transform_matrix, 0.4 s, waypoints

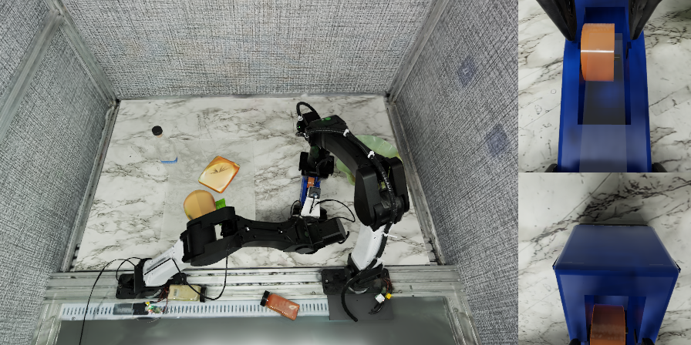R 313 -196 87, -6 2 -100, -19 -98 0, 34. L 228 -180 44, 82 -15 -55, -19 -98 -1, 53. Camera -167 -19 965, 50 0 -87, -2 -100 -1
right matrix: 0.980 -0.190 -0.055 0.313 -0.190 -0.982 0.015 -0.196 -0.057 -0.004 -0.998 0.087; gripper: 0.034
left matrix: 0.533 -0.192 0.824 0.228 -0.116 -0.981 -0.153 -0.180 0.838 -0.014 -0.546 0.044; gripper: 0.053

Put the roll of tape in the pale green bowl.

right matrix: 0.980 -0.190 -0.064 0.307 -0.190 -0.982 0.015 -0.195 -0.065 -0.002 -0.998 0.080; gripper: 0.014
left matrix: 0.545 -0.199 0.815 0.227 -0.113 -0.980 -0.163 -0.182 0.831 -0.004 -0.556 0.041; gripper: 0.047
